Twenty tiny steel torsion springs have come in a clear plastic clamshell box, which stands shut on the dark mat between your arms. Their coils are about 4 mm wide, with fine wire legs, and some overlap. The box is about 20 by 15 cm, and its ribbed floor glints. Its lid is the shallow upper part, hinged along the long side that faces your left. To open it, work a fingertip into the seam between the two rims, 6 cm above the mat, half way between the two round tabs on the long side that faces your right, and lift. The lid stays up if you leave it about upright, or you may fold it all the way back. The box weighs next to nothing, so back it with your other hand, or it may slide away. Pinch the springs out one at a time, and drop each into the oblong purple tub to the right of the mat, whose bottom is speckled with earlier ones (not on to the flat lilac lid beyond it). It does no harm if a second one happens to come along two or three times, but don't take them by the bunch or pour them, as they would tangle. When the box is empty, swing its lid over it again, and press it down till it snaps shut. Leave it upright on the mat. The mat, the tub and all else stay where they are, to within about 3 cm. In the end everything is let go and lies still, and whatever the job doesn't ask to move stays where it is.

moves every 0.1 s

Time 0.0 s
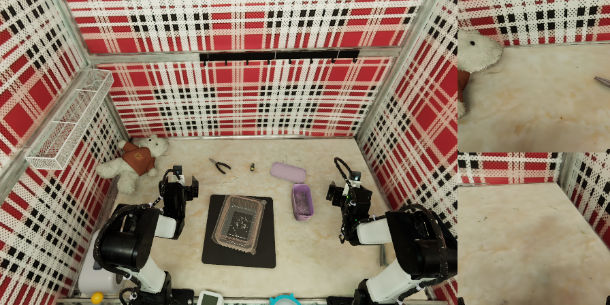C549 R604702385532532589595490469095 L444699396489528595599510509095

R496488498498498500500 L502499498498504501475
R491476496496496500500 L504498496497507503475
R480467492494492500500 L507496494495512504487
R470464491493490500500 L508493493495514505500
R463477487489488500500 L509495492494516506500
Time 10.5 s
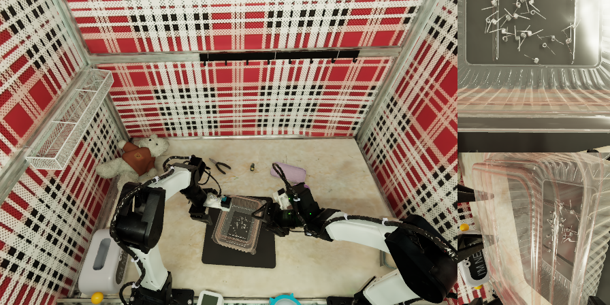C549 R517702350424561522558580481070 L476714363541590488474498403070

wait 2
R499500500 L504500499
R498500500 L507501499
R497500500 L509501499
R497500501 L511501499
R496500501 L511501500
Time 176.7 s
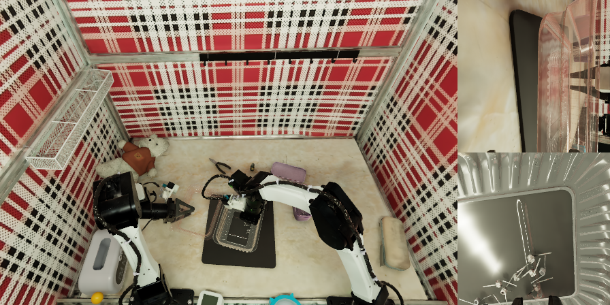C549 R513721361496600504541498591018 L456715367590539518541409492048

R498509501
R498510501
R498507501
R498504501
R499504500
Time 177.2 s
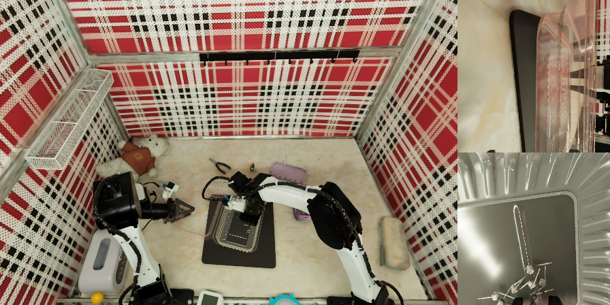C549 R512723361495600505541498591018 L456715367590539518541409492048

R499504500
R499504500
R499503500
R499503500
R499503500
R499503500
R499503500
R499503500
R499503500
R499503500
R499503500
R499503500500501500495
R499503500500501500495
R499503500500500500495
R500503501500500500495
R500503500500500500495
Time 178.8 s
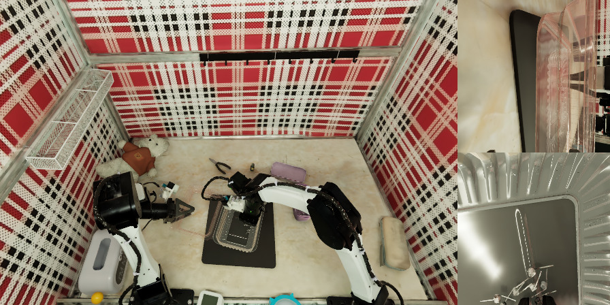C549 R512723361495600505542497591010 L456715367590539518541409492048

R501503500499500500495
R502503500499500499495
R502503500499500499495
R502503500499500499495
R502503500499500499495
R502495500499500499509
R501488500
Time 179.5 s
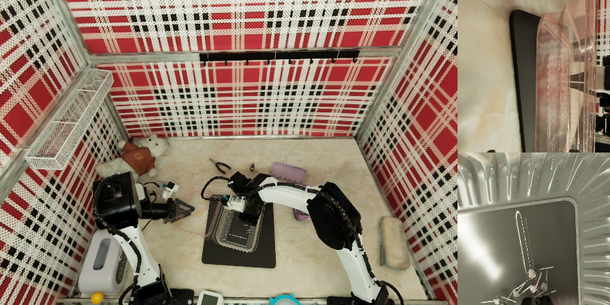C549 R512723361495600505541497591007 L456715367590539518541409492048

R501476499
R499464500
R495457497
R490453496
R492462495
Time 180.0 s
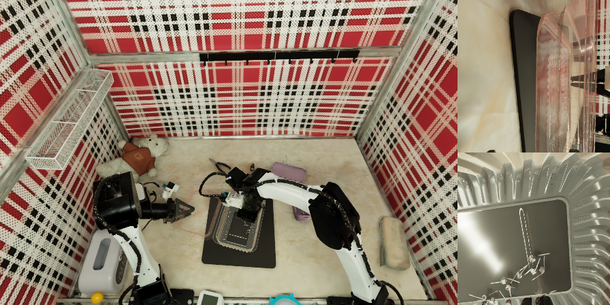C549 R511718362496600504542498591007 L456715367590539518541409492048

R496471494
R499477496
R499477499
R498477500502501502500
R497477501503501503500
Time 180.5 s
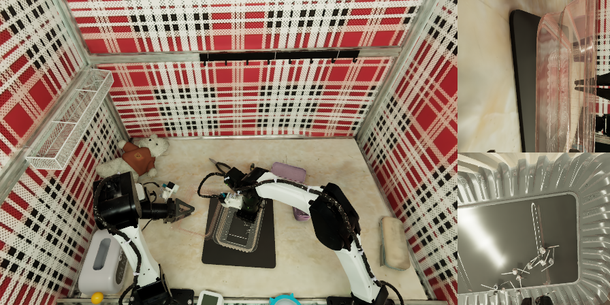C549 R510716360498600502542499591007 L456715367590539518541409492048

R496479501503500503500
R497481501503500503500
R496482501503500503500
R497485502502500503500
R498492502
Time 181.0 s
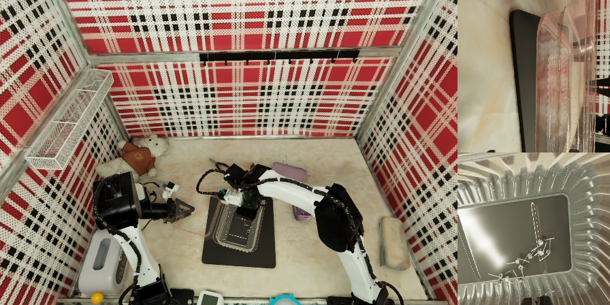C549 R509710360495600505542497591007 L456715367590539518541409492048

hold
R501504499
R501504499
R501504499
R501504499
R501504499
R501504499
R501504499
R501504499
R501504499
R504493501
R508482503500501501500
R519468508501503502500
R528455514502504503500
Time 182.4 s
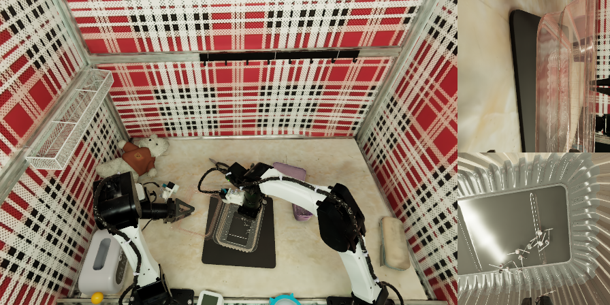C549 R512708360496600504544498590007 L456715367590539518541409492048

R537459519504505505500
R541471520504505505500
R540487516502503503500
R538498516502502503500
R536501518502502504500
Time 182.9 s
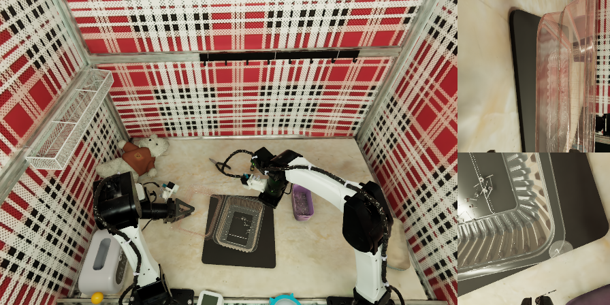C549 R530701366493600506552499585007 L456715367590539518541409492048

R535498519504502505500
R534493522505502506500
R533492523506501506500
R533494521505501505500
R534496521505501505500
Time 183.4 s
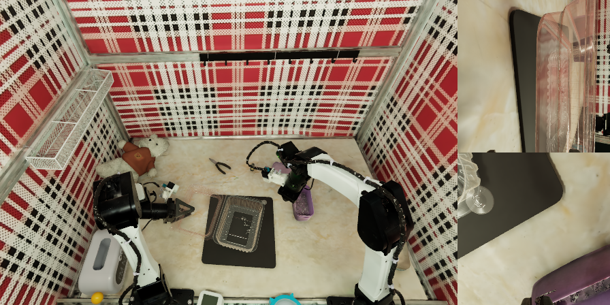C549 R547702373490599508559499581007 L456715367590539518541409492048

R535497520505501505500
R534496520505501505500
R528502518505501504500
R521507515505500504500
R515510512505499504500
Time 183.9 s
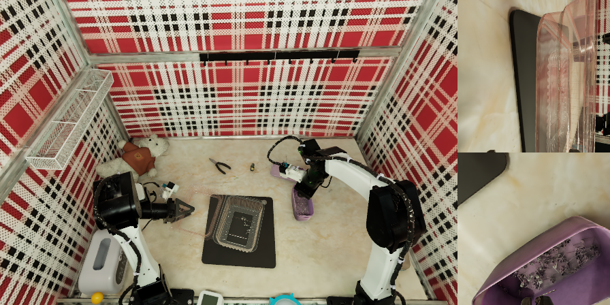C549 R561705377488599510563500577007 L456715367590539518541409492048

R511509511505499504500
R508505512505499503500
R504504510505499503500
R501505508504499502500
R500506505503499502500
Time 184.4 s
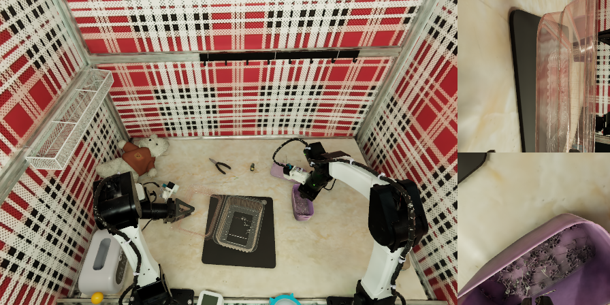C549 R564709379486598513564499577007 L456715367590539518541409492048

R500506505502499502500
R501507506
R501508505
R501509504
R501508503501500501514
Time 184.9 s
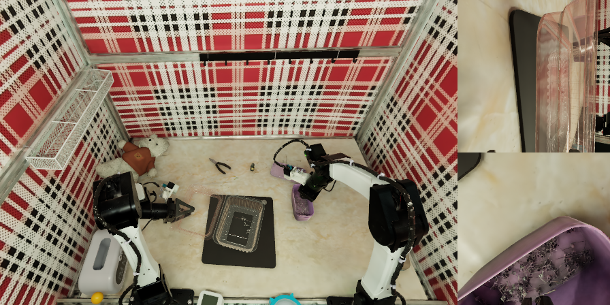C549 R564711380485598515564498577010 L456715367590539518541409492048

R500506503501500501511
R500505503500500501505
R500503503
R500503503
R500503503
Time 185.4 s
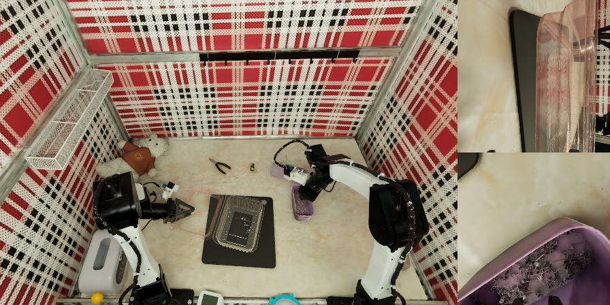C549 R564711380484598515564498577018 L456715367590539518541409492048

R500503502
R500502501
hold
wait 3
R497488500500503500500
R494477498500507500500
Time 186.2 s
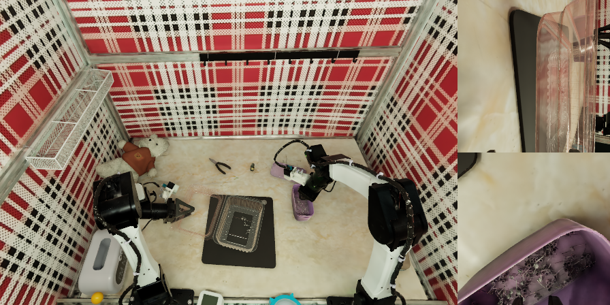C549 R564712380484598515565499576018 L456715367590539518541409492048

R486470494499514499500
R479467490499521499500
R471473484499525499500
R469479482499528498500
R470483482499531498500
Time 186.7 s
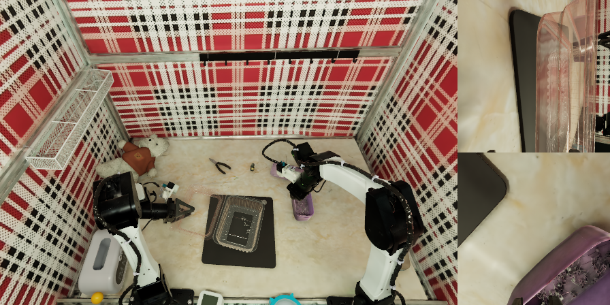C549 R553707376488598514579501562018 L456715367590539518541409492048

R471486485500533498500
R472487486501534498500
R472488487501534498500
R471490487501534498500
R471492487500533498500
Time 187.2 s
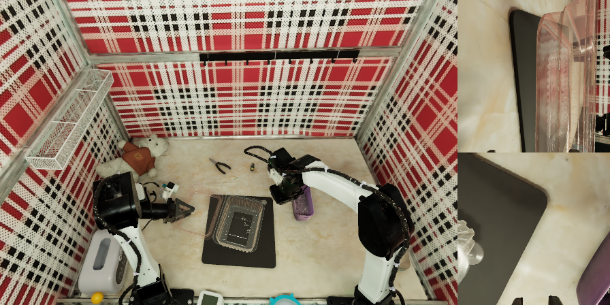C549 R538703370493599515595502532018 L456715367590539518541409492048

R472497487499534497500
R474500486498534496500
R474500485498534496500
R474499484499533496500
R474498484499533496500
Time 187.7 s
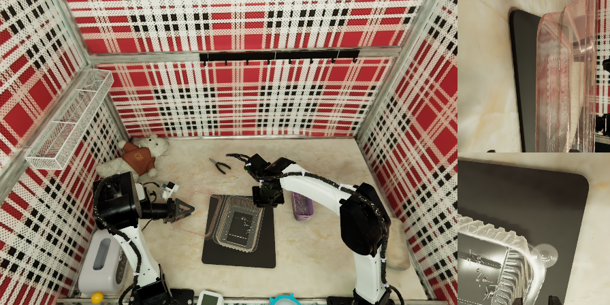C549 R524704366498599514600502502018 L456715367590539518541409492048

R475498484499533496500
R476498484499533495500
R478499483499532495500
R488499487500525495500
R494504487500521494500
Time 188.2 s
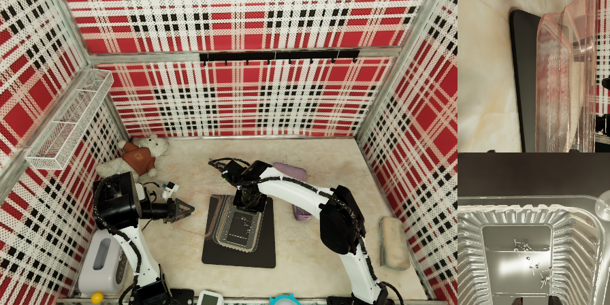C549 R509704360502600510595501468018 L456715367590539518541409492048

R497507489500518494500
R495508491501515495500
R496507492502512495500
R499507493502508495500
R501506496503506496500
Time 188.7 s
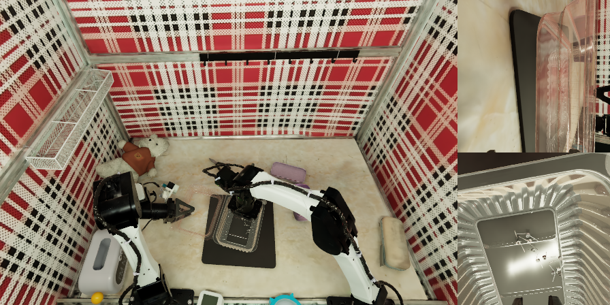C549 R506707357505600507590498456018 L456715367590539518541409492048

R502506497503504496500
R502508497503503496500
R502510496503503496500
R503513495502502495500
R504513496502502495500
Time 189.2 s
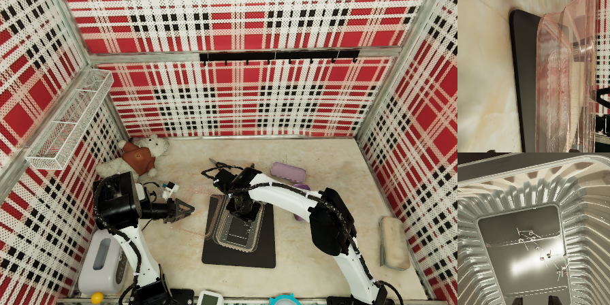C549 R504709357504600507589499454018 L456715367590539518541409492048

R505510497502502495500
R505507498502502495500
R506505498503502495500
R506505498503501495500
R506504498503501495500
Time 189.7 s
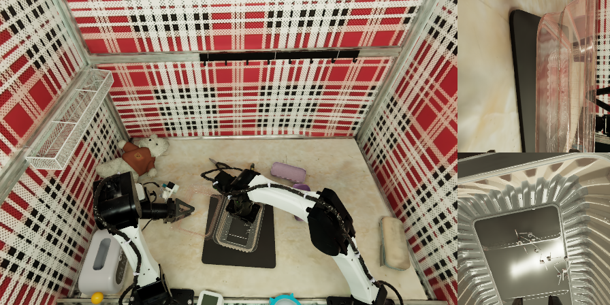C549 R504710356506600508588498453018 L456715367590539518541409492048

R505503498502501496500
R504502499501501497500
R504502500
R503502500
R503501499
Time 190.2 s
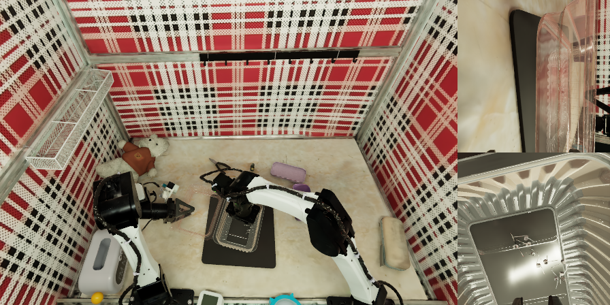C549 R505711356509599509588497452018 L456715367590539518541409492047

R502501498
hold
hold
hold
hold
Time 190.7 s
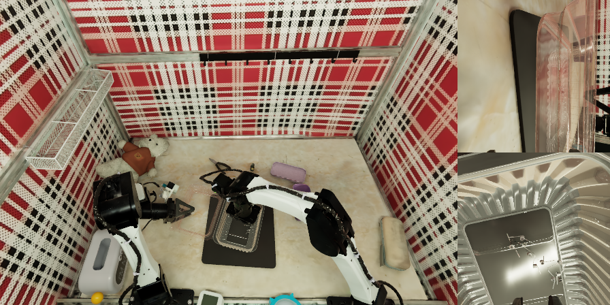C549 R505711356510599509588496452018 L456715367590539518541409492047

hold
R499509498500498501500
R498517496500497501500
R497516497500497501500
R492513499502496503500
R489512501502496504500
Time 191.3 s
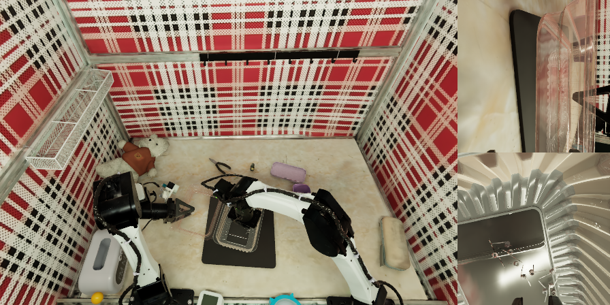C549 R507717354512599507588493453018 L456715367590539518541409492047

R491513500502496503500
R491511501502496503500
R492509502502496503500
R493508502501496503500
R493509503501497503500
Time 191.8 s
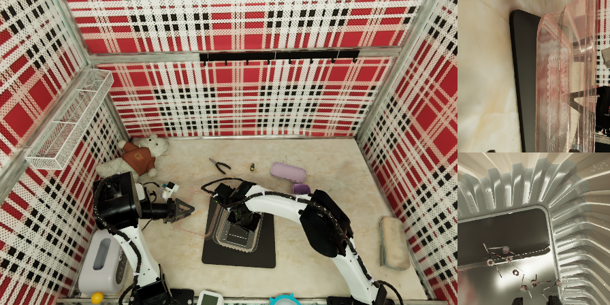C549 R506721353511599508589494454018 L456715367590539518541409492047

R493509502501497503500
R494510502501497502500
R494507502501497502500
R494504502501498502500
R494504502501498502500
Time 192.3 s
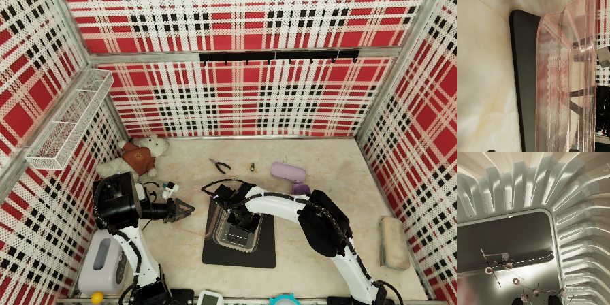C549 R506723353510599508589494455018 L456715367590539518541409492047

R494504502501498502500
R494504502501498502500
R494504501501498502500
R495504501
R496504500
R498504499
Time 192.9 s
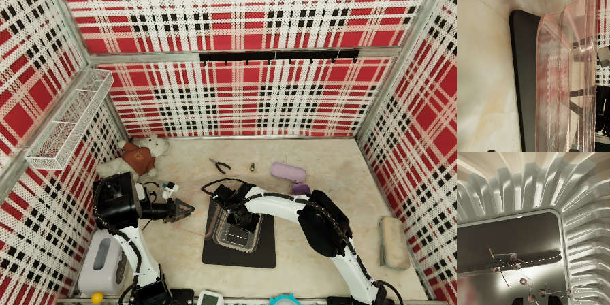C549 R505723354509599510590496456018 L456715367590539518541409492047

R499504499
R499503499
R500503499
R500503499
R500503499
R500503499
R500503499
R500503499
R500503499
R500503499499500500495
R500503499499500500495
R500503498499500500495
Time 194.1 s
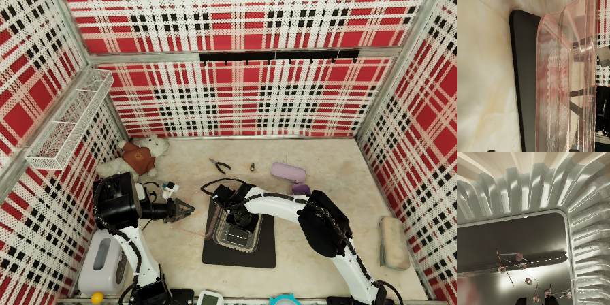C549 R505723354508599511590497457013 L456715367590539518541409492047

R502503498498500499495
R502503498498500499495
R502503498498500499495
R502503498498500499495
R503503497
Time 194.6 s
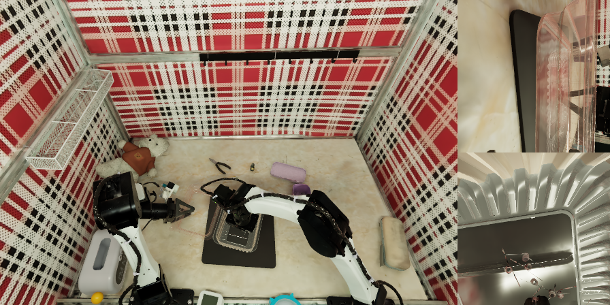C549 R504723354507599511590498457003 L456715367590539518541409492047

R503503497
R503503497
R503496497498501499509
R503489497
R503477498
R503466498
R501458500
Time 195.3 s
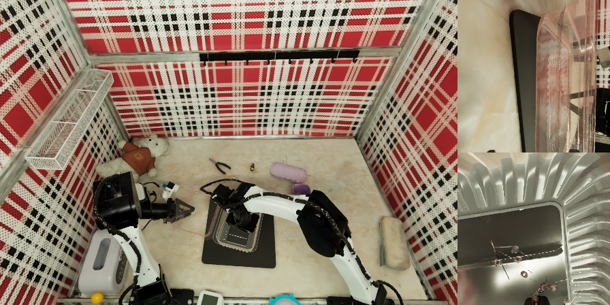C549 R505722353510599507590494457003 L456715367590539518541409492047

R497452504
R497459505503501502500
R499468504503501502500
R501476503503501502500
R500477503503501502500
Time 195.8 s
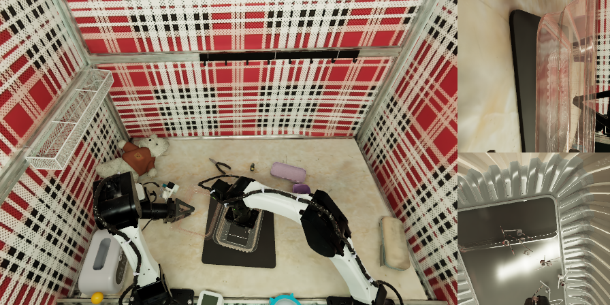C549 R505716353511599506590493457003 L456715367590539518541409492047

R498477504504501503500
R498477505504501503500
R497478505504501503500
R496479505504500504500
R498482505504500503500
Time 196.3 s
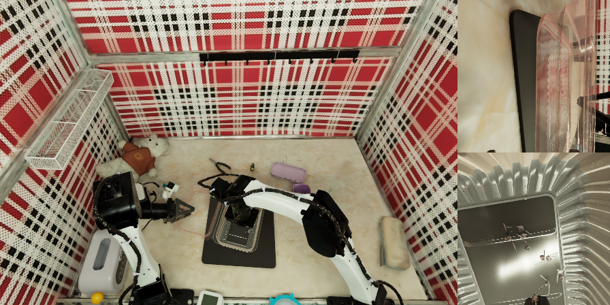C549 R504713353510599507590494457003 L456715367590539518541409492047

R499487504503500502500
R499493503
R500499502
R501502501
R501502500
R500502500
R500502500
R500502500
R500502500
R500502500
R500502500
hold
R504491502500496500500
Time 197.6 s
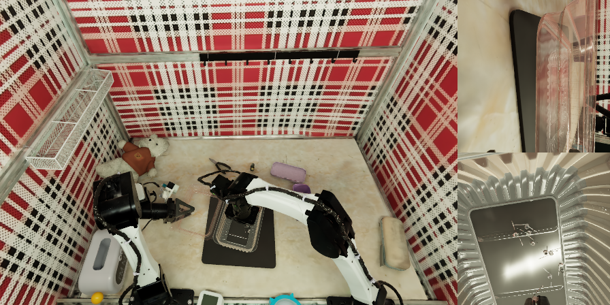C549 R504710354509599509590496457003 L456715367590539518541409492047

R508480504501492500500
R516467508501485501500
R522455513503480502500
R532461519503477502500
R538477521503474501500
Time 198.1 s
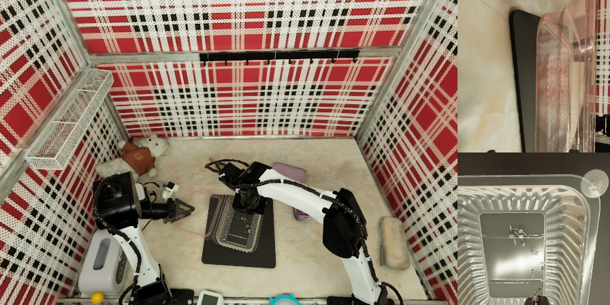C549 R512699358505599513596499473003 L456715367590539518541409492047

R531495513501479499500
R529506513501477499500
R527507516502475501500
R520503513502479502500
R522498518503479504500
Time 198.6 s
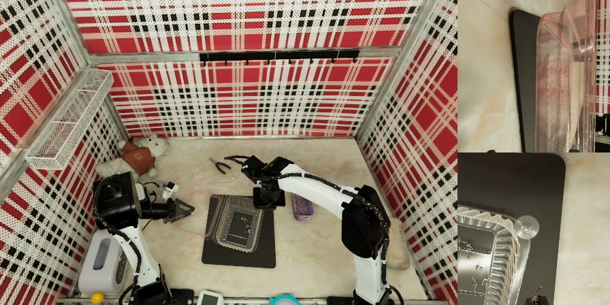C549 R527700363506599513600495496003 L456715367590539518541409492047

R523498520503476505500
R518501513502479504500
R521501516502478504500
R522501518503475505500
R516501513502479505500
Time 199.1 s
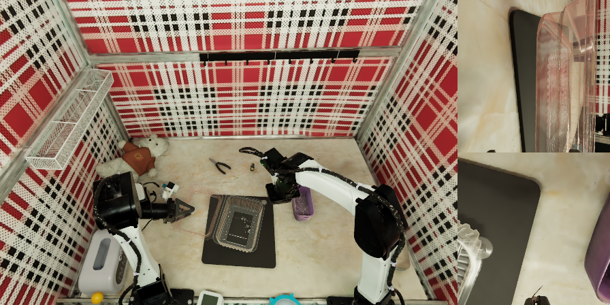C549 R539700369502599515598496518003 L456715367590539518541409492047

R521500516503478504500
R522500517503475505500
R516501512503478504500
R521501515503477504500
R523500517503475505500
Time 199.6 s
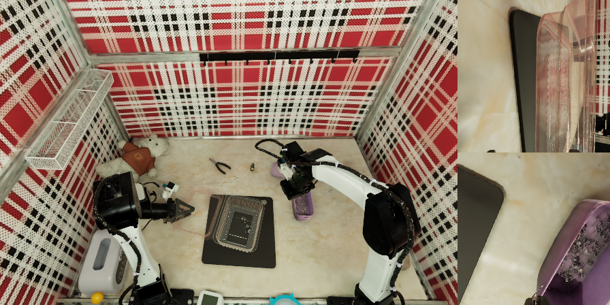C549 R551701375498599516592496538003 L456715367590539518541409492047

R516500513503478505500
R521501514503477505500
R521502514503475505500
R514501511502478505500
R512509510503479505500
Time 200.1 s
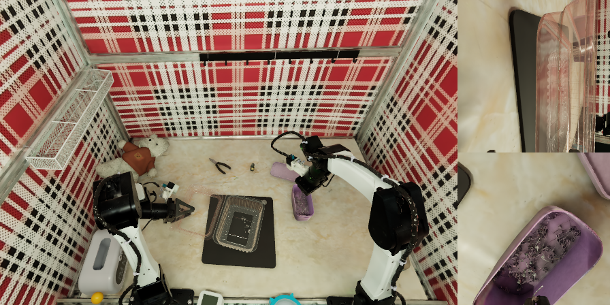C549 R563701380493599516583497556003 L456715367590539518541409492047

R505516508502480505500
R502521507502481505500
R501522506501483504500
R499524504500487504500
R497525503499489504500
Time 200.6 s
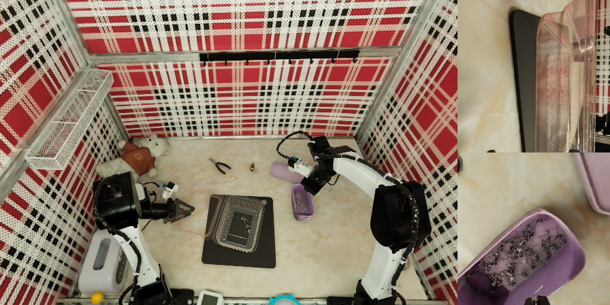C549 R567704383489598517571495570003 L456715367590539518541409492047

R495524501499491504500
R495523501499493504500
R495522500499494504500
R495522500498494505500
R495521500498495505500
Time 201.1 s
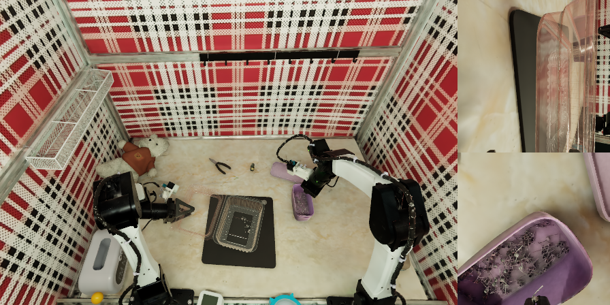C549 R568708383488598517566495575003 L456715367590539518541409492047

R496518500498496504514
R495516499498497504514
R495514498498497504508
R495514497497497504500
R495514497497498504500
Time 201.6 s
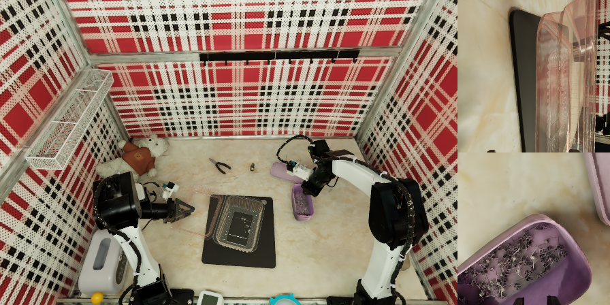C549 R568709384487598518565495576017 L456715367590539518541409492047

R495514497497498504500
R496512497497499503500
R497507498499499502500
R497501500
hold
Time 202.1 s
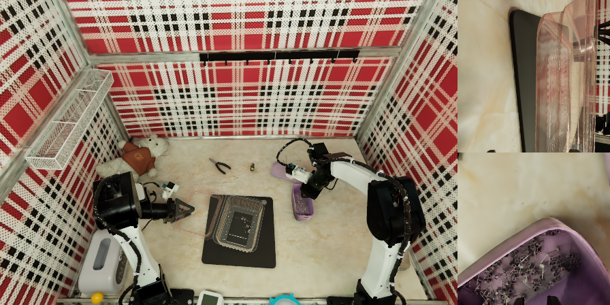C549 R567713383484598515564499577017 L456715367590539518541409492047

R499498501
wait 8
R498487499500504500500
R495476497499508500500
R487469493499515500500
R478463490500521500500
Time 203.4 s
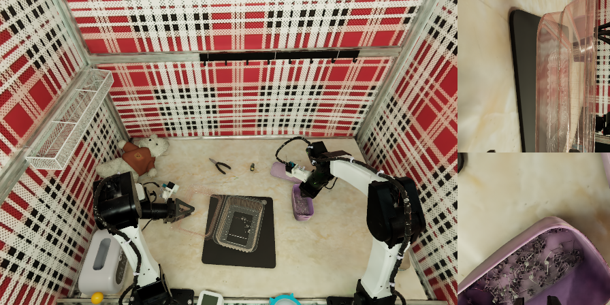C549 R564710382485598514569500572017 L456715367590539518541409492047

R470469485500525499500
R468478482499528499500
R469487481499531499500
R470491481499532499500
R471491481500533499500
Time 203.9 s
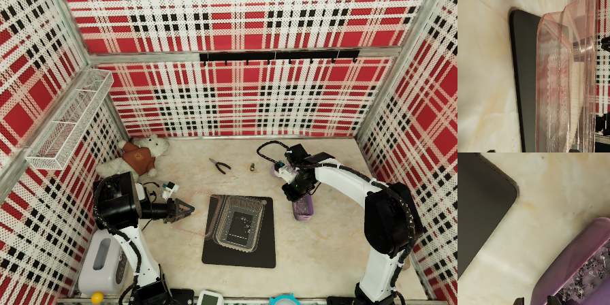C549 R549705374490598515586501551017 L456715367590539518541409492047

R471492480499534499500
R472493480499534498500
R472493481499534498500
R470492483500534498500
R469495484500534498500
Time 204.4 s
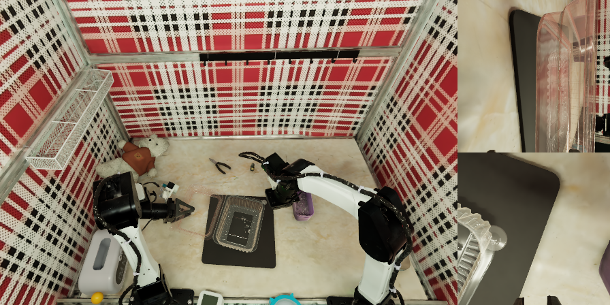C549 R534703364496599515598501519017 L456715367590539518541409492047

R470500483499534497500
R472503482498534497500
R472502482498534496500
R472501482498534496500
R472501482499534496500
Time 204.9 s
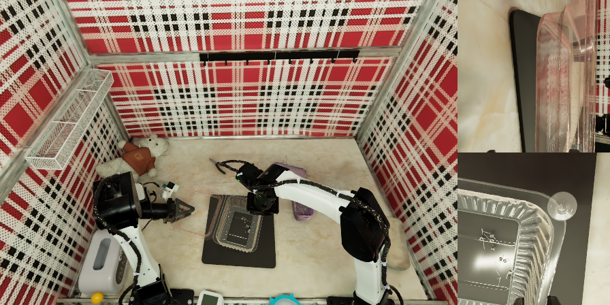C549 R518703357501599512599501485017 L456715367590539518541409492047

R475502481499532496500
R486502487499525495500
R490507490500521495500
R494510492500518495500
R494513492500515495500
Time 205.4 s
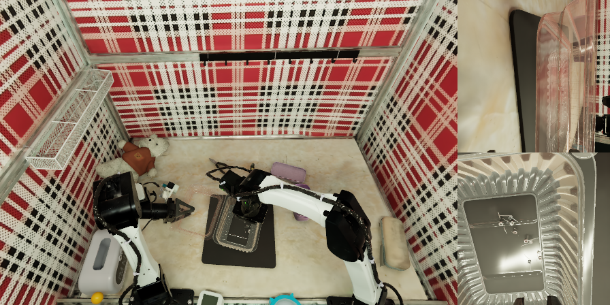C549 R509704351504600509592499461017 L456715367590539518541409492047

R493511492501512496500
R495510495501508496500
R498509498502506497500
R499510500502504497500
R499511500502503497500
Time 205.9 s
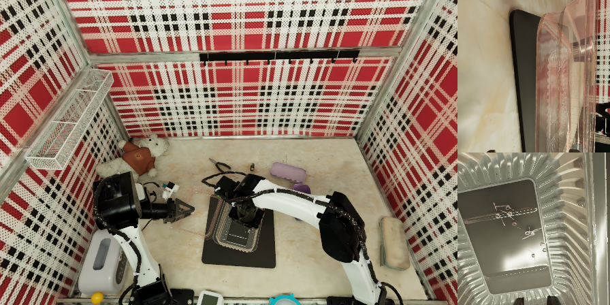C549 R506706349505600508589499454017 L456715367590539518541409492047

R499514498502503497500
R500516497502502496500
R501516498501502496500
R502513500501502496500
R503511501502502496500
